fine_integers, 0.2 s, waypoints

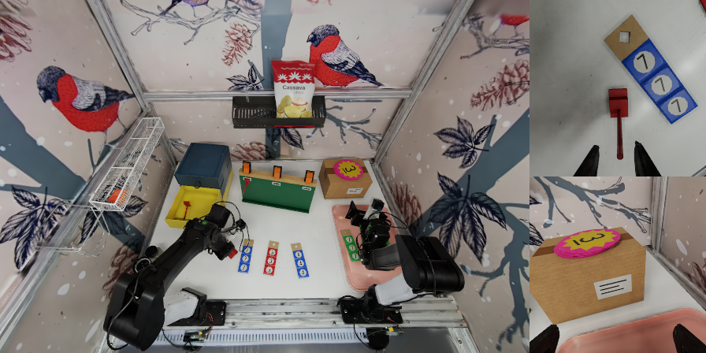R 362 -353 127, 97 -20 -15, -22 -97 -10, 96. L 203 212 81, 13 -15 -98, -74 -67 0, 27. Camera -116 61 899, 64 0 -77, -1 -100 -1
36156,-35256,12692,23035,-3523,19977,9560,20342,21232,8128,27780,-12376,2846,2712

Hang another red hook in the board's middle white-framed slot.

36159,-35247,12706,23029,-3519,19980,9560,21139,20798,7109,28349,-11217,3370,2612
